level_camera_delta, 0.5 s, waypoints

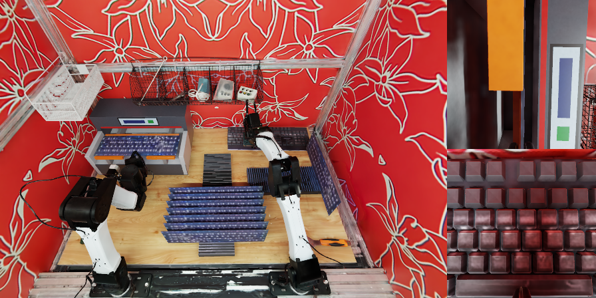R 136 835 757, 2 81 58, 100 -1 -2, 0. L -397 733 593, -33 2 95, 0 -100 2, 2. Camera 873, -1 76 64, 100 2 0

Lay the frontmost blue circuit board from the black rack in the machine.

R501502502501500499500 L501506499499500500498
